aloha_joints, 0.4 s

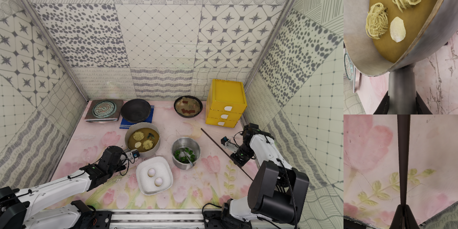R joints -21 87 59 -62 1 -58, 233 -394 72, -2 -1 -100, 60 -80 -1, 6. L joints -33 70 23 -1 -23 49, 281 203 57, 72 -1 -70, -66 -33 -67, 30. Camera -46 -58 800, 63 -1 -78, 0 -100 1
[-0.569, 1.223, 0.410, -0.024, -0.409, 0.847, 0.32, -0.365, 1.524, 1.022, -1.077, 0.016, -1.012, 0.06]

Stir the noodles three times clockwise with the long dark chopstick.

[-0.573, 1.192, 0.453, -0.013, -0.404, 0.849, 0.00, -0.338, 1.595, 0.959, -0.972, 0.057, -0.984, 0.00]
